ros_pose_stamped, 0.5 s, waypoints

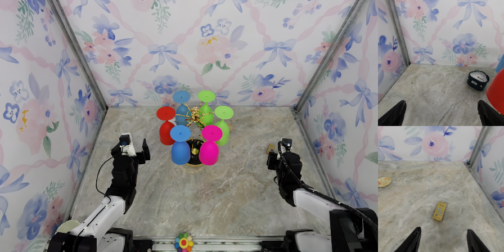R 360 -326 127, 89 -23 -39, -21 -97 10, 60. L 355 299 210, 98 12 -13, 12 -99 -1, 93. Camera -110 62 902, 62 1 -78, 1 -100 -1
right_pose: {position: {x: 0.3600, y: -0.3263, z: 0.1270}, orientation: {x: 0.833, y: -0.059, z: 0.541, w: 0.100}}
right_gripper: {position: 0.0601}
left_pose: {position: {x: 0.3549, y: 0.2988, z: 0.2098}, orientation: {x: -0.750, y: -0.039, z: -0.658, w: 0.044}}
left_gripper: {position: 0.0926}

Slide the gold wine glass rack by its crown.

right_pose: {position: {x: 0.3424, y: -0.2888, z: 0.2269}, orientation: {x: 0.859, y: 0.061, z: 0.509, w: -0.021}}
left_pose: {position: {x: 0.3465, y: 0.2223, z: 0.3407}, orientation: {x: -0.844, y: 0.099, z: -0.523, w: -0.067}}
